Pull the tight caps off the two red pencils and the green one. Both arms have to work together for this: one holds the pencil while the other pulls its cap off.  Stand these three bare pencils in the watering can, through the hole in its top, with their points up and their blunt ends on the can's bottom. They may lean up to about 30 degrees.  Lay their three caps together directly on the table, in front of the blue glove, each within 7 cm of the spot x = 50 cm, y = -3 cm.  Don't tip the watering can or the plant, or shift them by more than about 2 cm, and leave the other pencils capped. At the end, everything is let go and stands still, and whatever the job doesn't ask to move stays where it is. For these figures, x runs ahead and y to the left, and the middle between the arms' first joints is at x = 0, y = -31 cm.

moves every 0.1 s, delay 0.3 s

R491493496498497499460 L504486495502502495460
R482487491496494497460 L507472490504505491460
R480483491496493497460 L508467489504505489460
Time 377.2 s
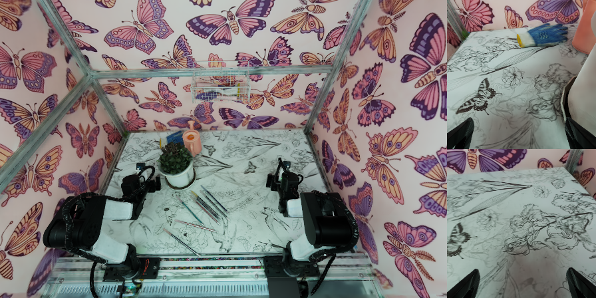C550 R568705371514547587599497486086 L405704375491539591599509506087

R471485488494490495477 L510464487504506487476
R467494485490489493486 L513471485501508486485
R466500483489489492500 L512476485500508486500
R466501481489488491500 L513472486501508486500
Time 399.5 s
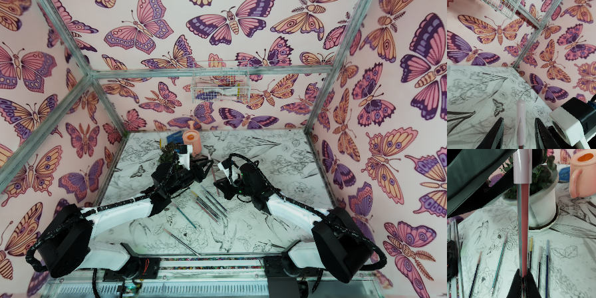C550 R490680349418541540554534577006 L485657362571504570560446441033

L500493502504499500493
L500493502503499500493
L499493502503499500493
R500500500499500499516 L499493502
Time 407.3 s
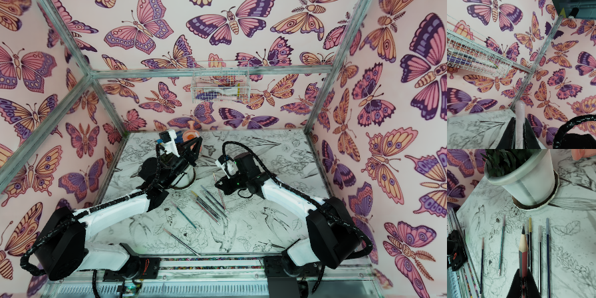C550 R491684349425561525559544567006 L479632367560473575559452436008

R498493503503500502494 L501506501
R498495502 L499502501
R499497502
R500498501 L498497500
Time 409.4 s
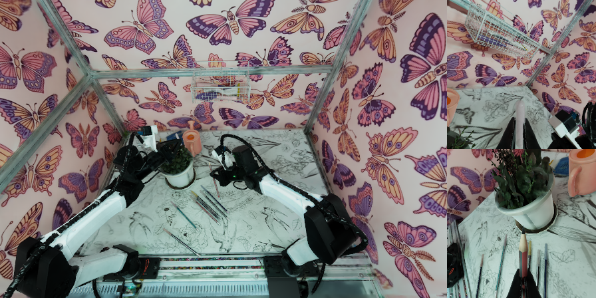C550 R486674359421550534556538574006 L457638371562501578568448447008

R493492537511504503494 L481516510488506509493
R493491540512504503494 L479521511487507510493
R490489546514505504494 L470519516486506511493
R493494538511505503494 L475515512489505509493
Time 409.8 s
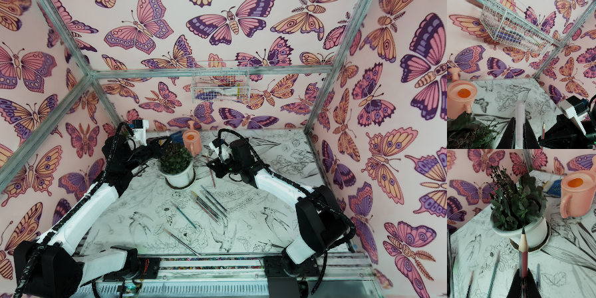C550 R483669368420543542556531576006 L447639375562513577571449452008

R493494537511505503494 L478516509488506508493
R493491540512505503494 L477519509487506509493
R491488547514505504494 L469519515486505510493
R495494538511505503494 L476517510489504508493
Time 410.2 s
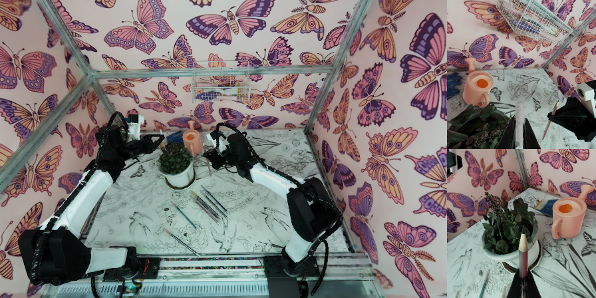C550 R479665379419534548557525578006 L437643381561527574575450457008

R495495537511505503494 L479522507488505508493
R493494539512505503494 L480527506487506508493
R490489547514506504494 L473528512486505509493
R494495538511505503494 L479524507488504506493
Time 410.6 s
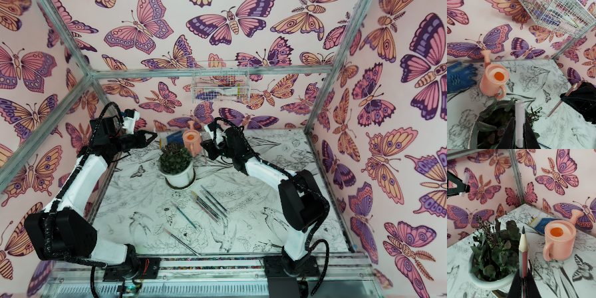C550 R476659389419524554558518579006 L427647386559540570579453461008

R496497537510506503494 L482528505488504506493
R495497539511505503494 L483532505487504507493
R491493546513506504494 L478536511486504509493
R495500537509505502494 L481532508488502507493
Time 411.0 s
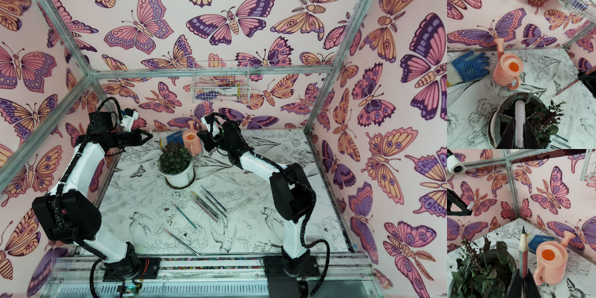C550 R472654399420513558559510580006 L419653391556552564582455465008

R494505534507505502494 L481535506488502508493
R492507534506505501494 L481536505487502508493
R487506539507505502494 L477539511487502510493
R491512532504505501494 L481534507488501508493
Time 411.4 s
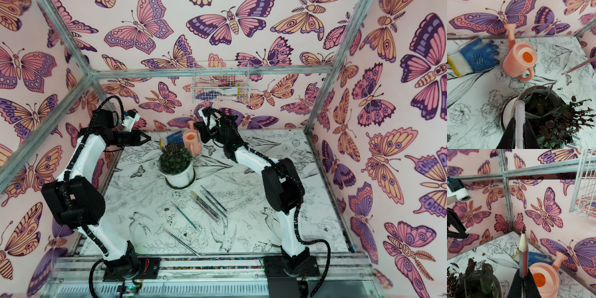C550 R468649409420503561561503579006 L414662395553563557584457468008

R489519529501504500494 L482538503487501508493
R486522528500504499494 L483539503486501508493
R481522531500504499494 L480543507485501509493
R484528523497503498494 L484537504487501507493
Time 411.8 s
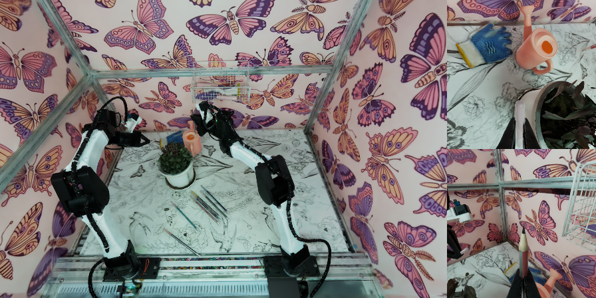C550 R464645417422495562562499578006 L408672399548572550588462471008

R484537518495502497494 L485540500486501507493
R483541516494502496494 L486541498485501508493
R482540518494502497494 L485545502485501509493
R485539516494502497494 L489539499487501507493
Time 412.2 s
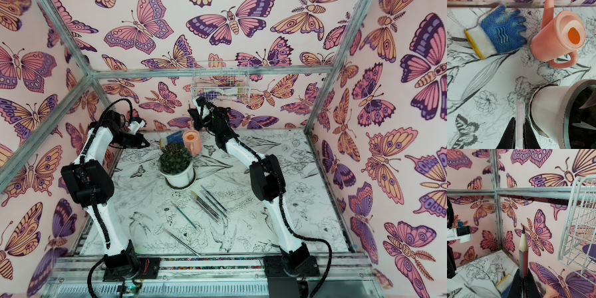C550 R460644424423490563564497577006 L404682402542580542590466474008

R489544512493502496494 L491543497486501507493
R492547511493502496494 L492543497486501507493
R493548510494502496494 L491546501486501508493
R493555510494502496494 L496552500485502507493
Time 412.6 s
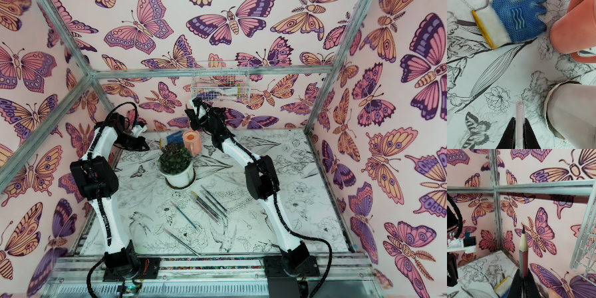C550 R456647427423491563564497577006 L400693404535587534593471478008

R493562509494502495494 L500555498486502506493
R494557507494502495494 L503544495488502504493
R493563506494502494494 L505539495491501502493
R494567506493501494494 L506533498494501501493
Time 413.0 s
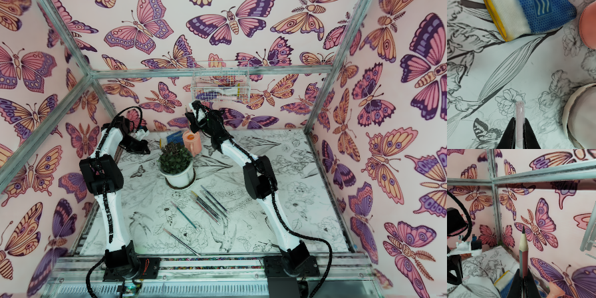C550 R455653429423494564564497577006 L397706408528592526595476480008

R494569506493501493494 L508532499496500500493
R495563505493501494494 L508530497495500500493
R496559504493501494494 L506526494494500499493
R497554503494501495494 L504519494494500499493
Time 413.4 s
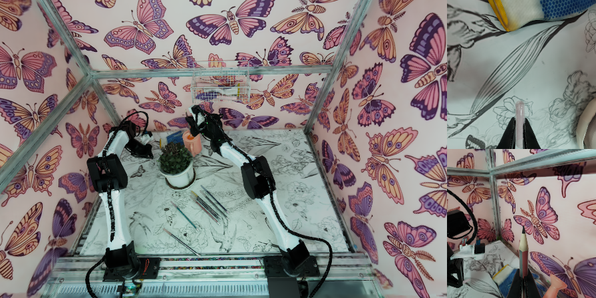C550 R454662430423497564564497577006 L398713408526594523595478479008

R497552502494501495494 L503515493495499499493
R497553502494501495494 L502514493494499499493
R497552502494501495494 L502514492494499499493
R497551502494501496494 L503513492494500499493
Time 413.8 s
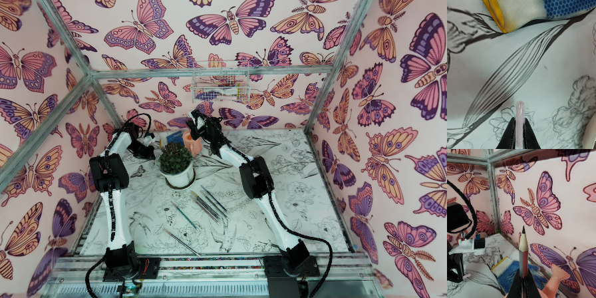C550 R454667430423500564564497577006 L399716409526594522595478479008

R497549501494501496494 L502508494496500499493
R497548501494501496494 L502502496
R498548501495501496494 L502499497
R498545501495501496494 L502499497
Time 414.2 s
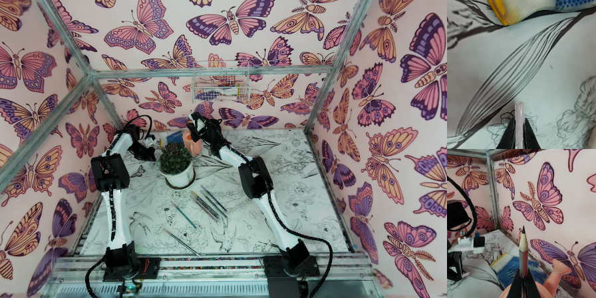C550 R454672430423502564564497577006 L399720408527594519595477480008

R498543500495501496494 L501499498
R498540500495501497494
R498539500495501497494
R498539500495501497494 L500499502
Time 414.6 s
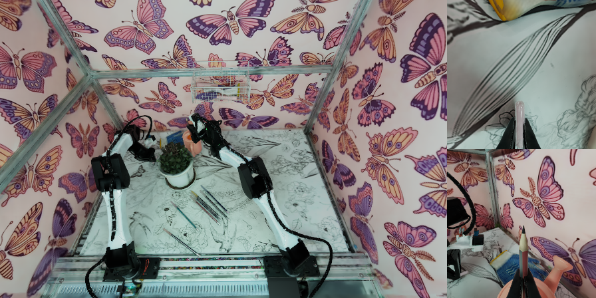C550 R454674431423503564564497577006 L399720407527595518595477480008

R498539500495501497494 L500499503
R498536500495501497494 L500499503
R499525500496501498494 L500499503
R500508501 L500499503
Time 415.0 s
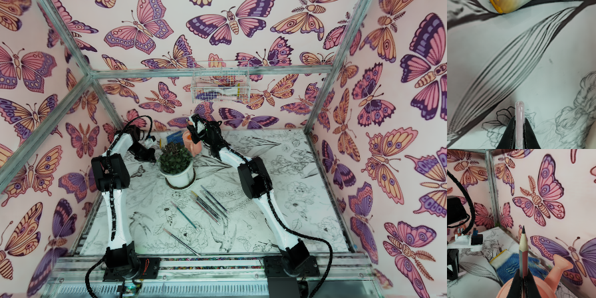C550 R453677430423504564564497577006 L399720406527595517595476480008

R501494501 L500499503
R501491501 L500499503
R501491501 L500499502
R500491501
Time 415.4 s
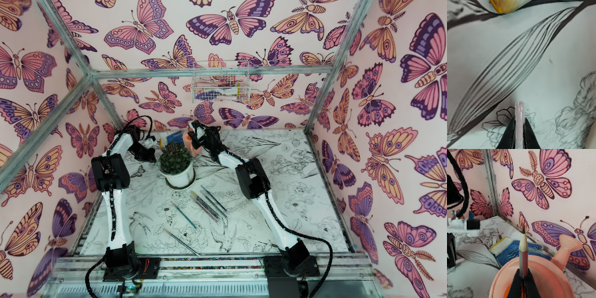C550 R453686430424510564564499577006 L399720406527595517595476480008

R500491500
R500491500
R500491500
R500491500
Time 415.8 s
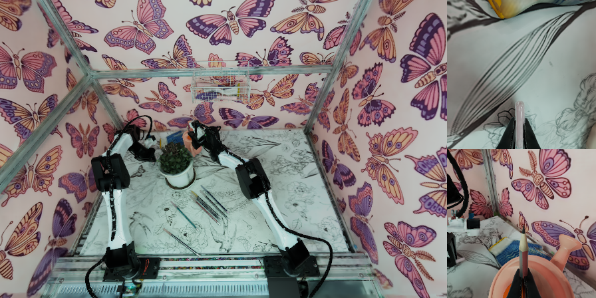C550 R453686430424510564564499576006 L399719407527595518595477480008

R500492500
R500492500
R500492500
R500492500
R500493501
R500493500
R500493500
R501495500
R501496500
R500496500501500500514 L500500500500500500514
R501496500501500500514 L500500500500500500511
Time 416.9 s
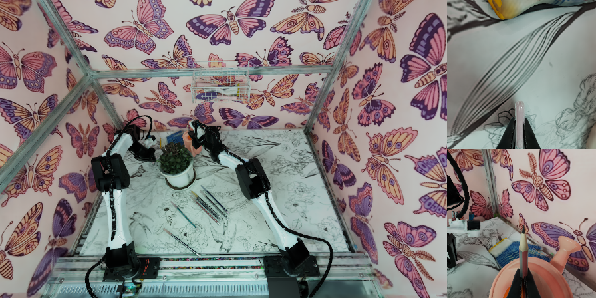C550 R453685430424509564564498576006 L399719407527595518595477480008

R501496500501500500512 L500500500500500500508
R500496500 L498501499
hold
hold
R510496491499500499500 L496488496501499501500
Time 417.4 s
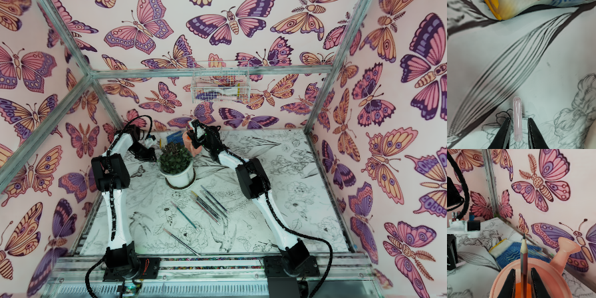C550 R453684430424508564564498576019 L400719407528594518595476480019

R520490482 L493475493502498500500
R528485475498500498500 L491464492503498500500
R529479472499501497513 L493453491507497498514
R528482470497501495513 L493447490511495497514
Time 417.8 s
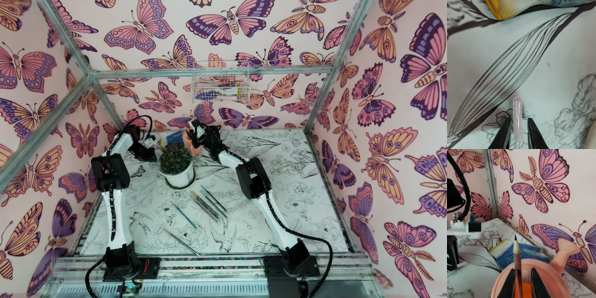C550 R455684427424511564564499577019 L400719406528594518595476480019

R527493471495501493507 L495448490512494496508
R525503468492501490500 L498450494516493495500
R524514466488501486500 L501454498519493494500
R523521464485501484500 L503458496519492493500
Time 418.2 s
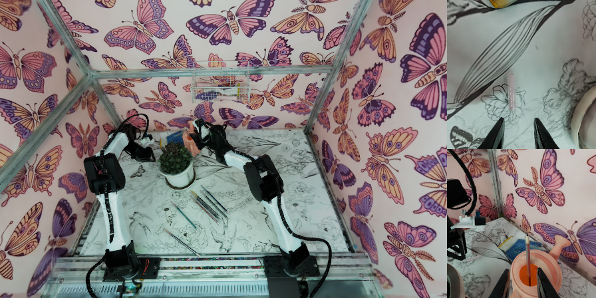C550 R462671417424511564564498576031 L399709400529593521595475482032

R522523462484501483500 L502456499521492493500
R523526459483502482500 L502453502523491493500
R520529457482501481500 L502453502523491493500
R514533453481501480500 L502452502523491493500
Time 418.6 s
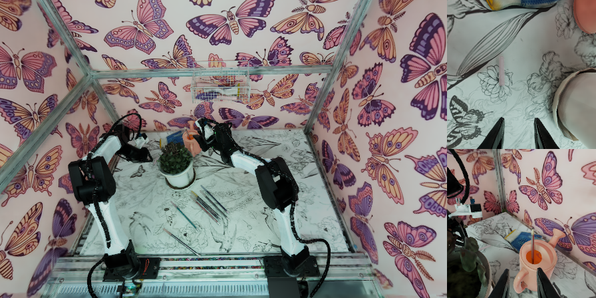C550 R469665406426522564565498576031 L401701395532589534595472486032

R510535451481500480500 L501452502524491492500
R510539451481501480500 L501454502523492493500
R507542450480501480500 L501454501522492493500
R506542450480502479500 L501453502523492493500
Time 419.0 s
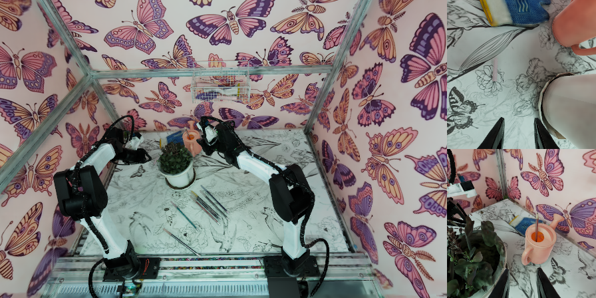C550 R473662394430537562566498575031 L403692391533580550594468489032

R504541449481502480500 L501454500523492493500
R503539449481502480500 L500453499523491493500
R503534450482503481500 L500452500523491493500
R503531451482504481500 L500451500523492493500
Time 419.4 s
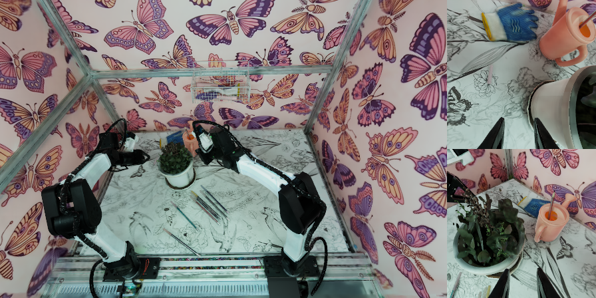C550 R472664379437554556565497576031 L405684387533569564593464491032

R502529452482504481500 L501449498524492493500
R501528453483504481500 L502448496524491493500
R503529457484505482500 L503449496523492494500
R500538460483505480500 L505445495524491494500
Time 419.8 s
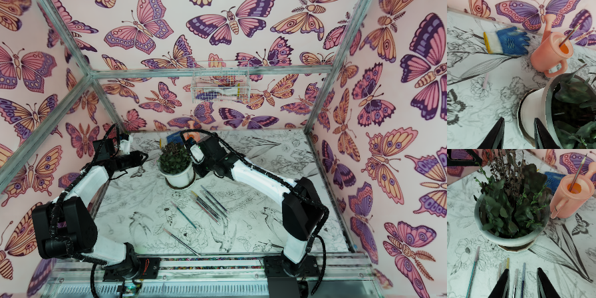C550 R469668364445569547564498577031 L406676384531556577591459493032

R497548463481505478500 L506443494525490494500
R497551471482504478500 L505449494522491494500
R496561474481504477500 L504447493523490494500
R497564476481504476500 L504446492523489494500
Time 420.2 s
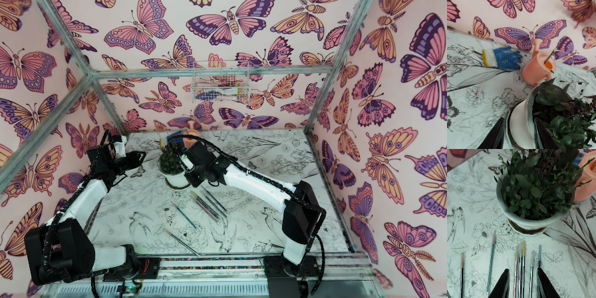C550 R465668352453578541565499576031 L409667379528541587588453493032

R496559478483504477500 L505450490521490494500
R494560476483503477500 L504446489522489494500
R495561474483503476500 L502444488523488493500
R497557476484503477500 L502449488522488494500
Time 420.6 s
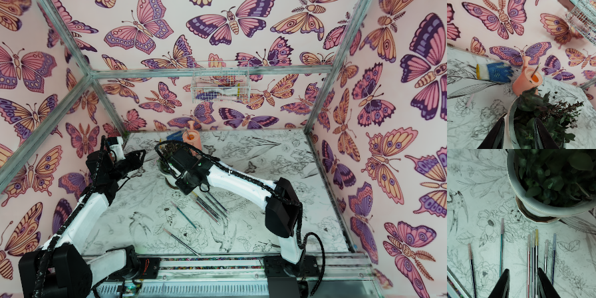C550 R459678346465589530566501575031 L413657375524525594586449492032

R498561477484502477500 L498459492517490495500
R501562478484502477500 L493469498512492497500
R502559479485502478500 L491477501509494498500
R508550481487502481500 L493481501507496499500
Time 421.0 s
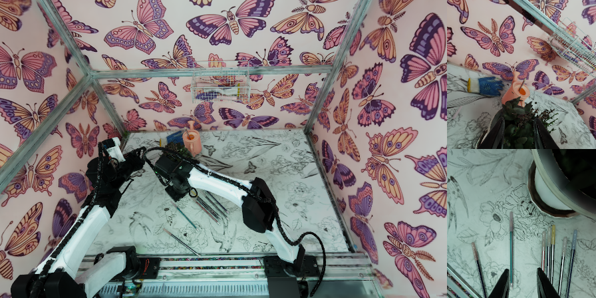C550 R451689342478595520567500574031 L416647371518509598584446490032

R512547482488501483500 L494482500507497500500
R513542485489501485500 L495483500507497500500
R509542488491500487500 L496484500506498500500
R509544488491500487500 L498487499505499500500
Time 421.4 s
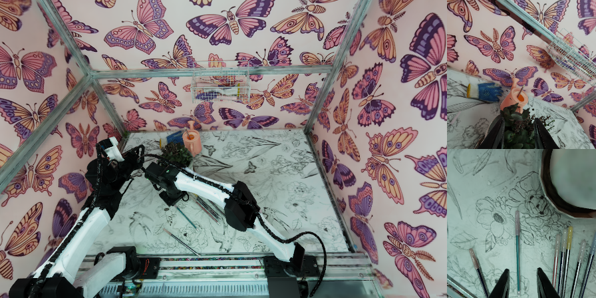C550 R448696340486598515568499574031 L415646372515507599583445491032

R511544487491500487500 L499491499503499500500
R510541487491500488500 L500493499
R510538487492500488500 L500496499
R510537487492500489500 L499498500
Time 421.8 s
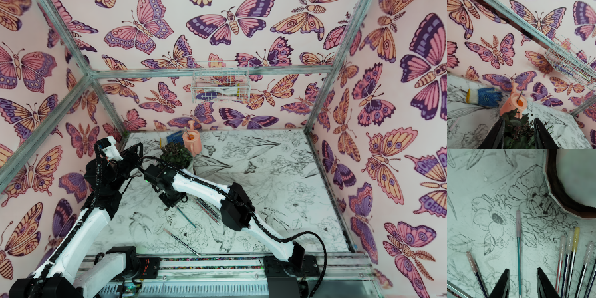C550 R446700341488598513568499573031 L415643372514503599583446490032

R511538487492500488500
R512537487492500488500
R512535487492500488500
R514533486492500488500
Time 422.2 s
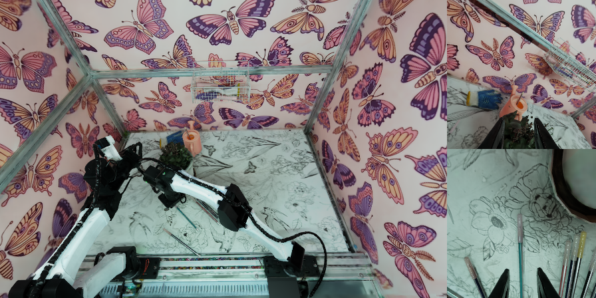C550 R445703341489599512568499573031 L414642372513502599583446490032

R515532486492500489500
R515531486493500489500
R515531486493500489500
R514528488493500490500
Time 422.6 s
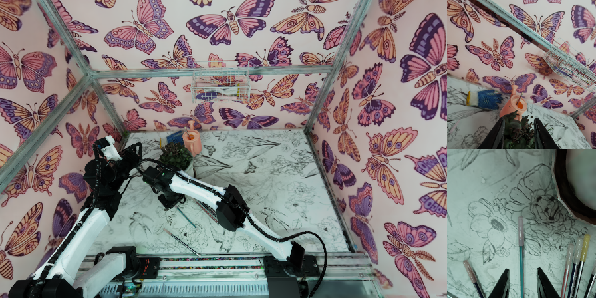C550 R444704341489599512568499573031 L414642372513502599583446490032

R512523490495500492500
R508513495497500495500
R503502499
R498496501
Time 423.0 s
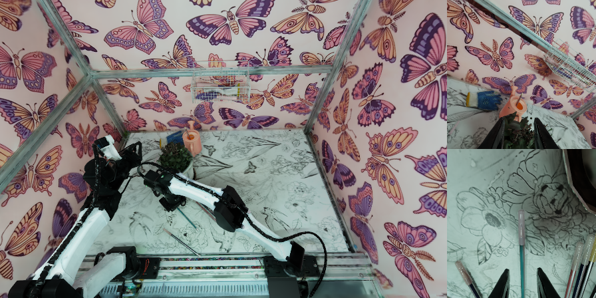C550 R447711338497600506568498573031 L414641372513501599583446490032

R497495502
R497495502
R497495502
R497496502
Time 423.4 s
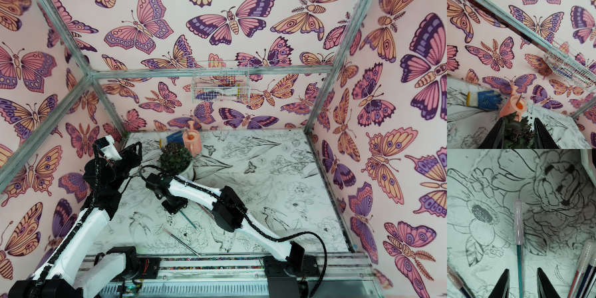C550 R448712337500600505568497573031 L414641372513502599583446490032

R498497502
R499498501
hold
hold
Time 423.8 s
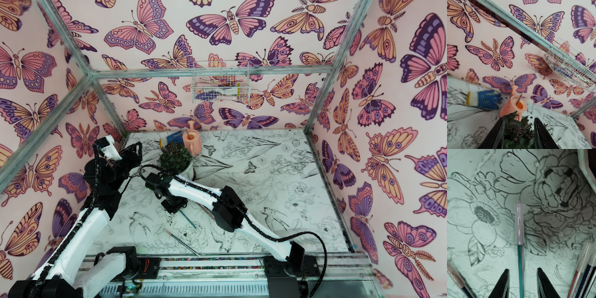C550 R448712338499600505568497573031 L414642372513502599583446490032

R495505501501498503500
R491512501503496505500
R495515499502497503500
R497506499502498503500
R496499500501498503500
R500504498500498501500
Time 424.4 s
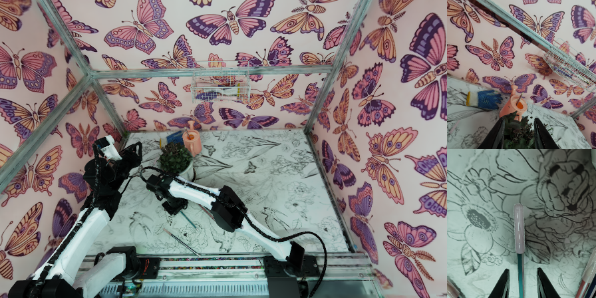C550 R449718337501600504568496573031 L414642372513502599583446490032

R502507498500498499500
R502507497
R504509497499498498500
R505512496499498497500
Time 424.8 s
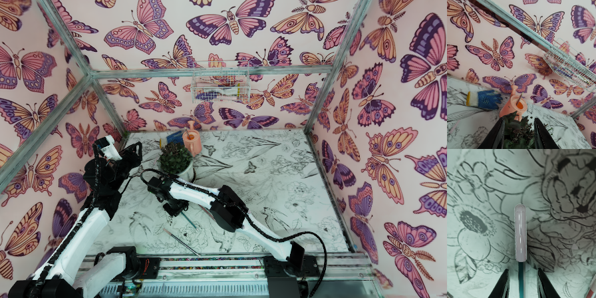C550 R448718337499600505568497574031 L414642372513502599583446490032

R507514495498498496500
R508517495498498496500
R509518494498498495500
R509518494498498495500
R509518494498498495500
R509518494498498495468
R509518494497498495468
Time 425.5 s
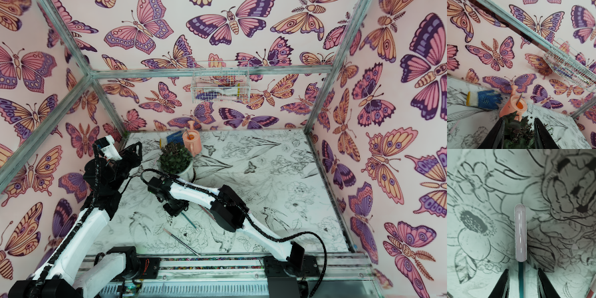C550 R448718337499600505568497574031 L414642372513502599583446490032

R510518495498498494487
R510518495498498494494
R510518495498498494494
R510518495498498495494
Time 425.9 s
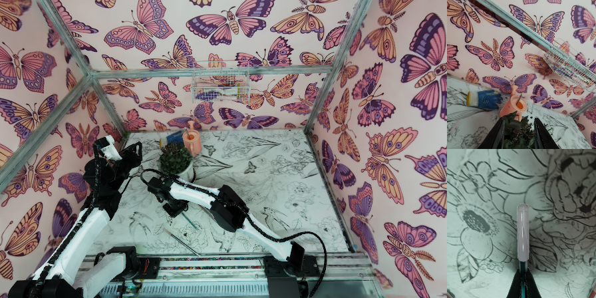C550 R448718337498600505568498574006 L414642372513502599583446490032

R509518495498498495494
R510518495498498494494
R509518495498498494494
R509518496498499494494
R509518496498499495494
R509518496498498494494
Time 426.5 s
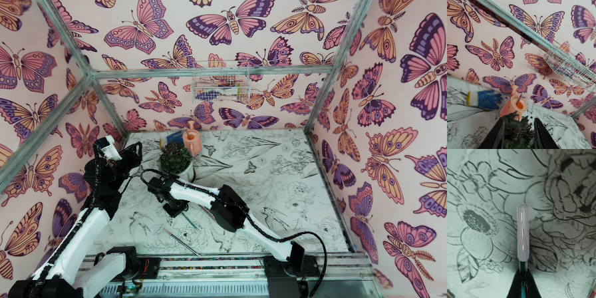C550 R448718337498600505568498574006 L414642372513502599583446490032

R509518496498498494494
R509518496498499494494
R509503495499499497494
R510488494500499498494
R511477493500499500494
R513464491502499505494
R514452490505500511494
R512447491509501520494
R504446494512501529494
R498454499513502531494 L515504496500505500500
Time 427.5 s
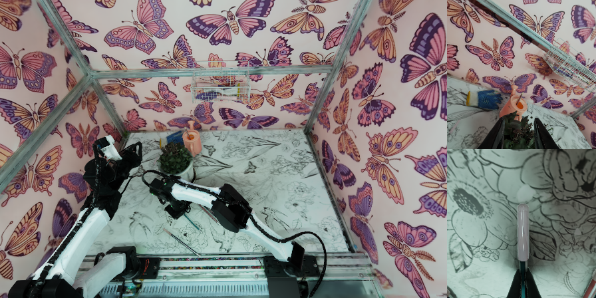C550 R455716333502600503567497574006 L414642372513502599583446490032

R493461505512502531494 L529507492500509500500
R489466509511502529494 L538510488500512500500
R495465515510502528494 L541514485500513500500
R499460521510503527494 L540517484500513500500
